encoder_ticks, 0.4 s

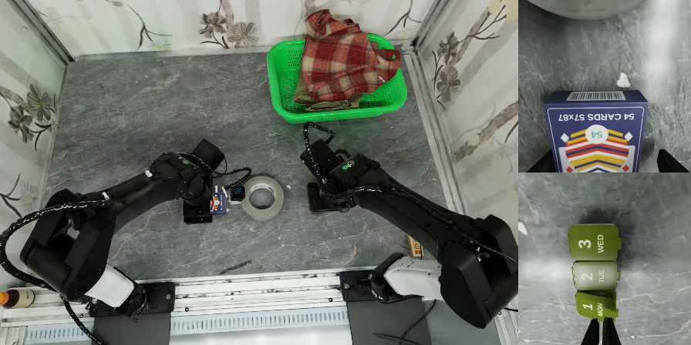R joints 33 81 49 -53 2 32, 204 -180 65, 8 1 -100, 2 -100 0, 6. L joints -36 98 56 -46 4 53, 226 131 21, -3 -6 -100, -100 1 3, 81. Camera -13 -8 865, 36 -1 -93, -6 -100 -1
2420,2971,2605,1445,2072,2407,6,1640,3167,2681,1523,2097,2656,81

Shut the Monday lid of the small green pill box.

2422,2989,2559,1512,2075,2416,6,1653,3112,2748,1420,2102,2669,81
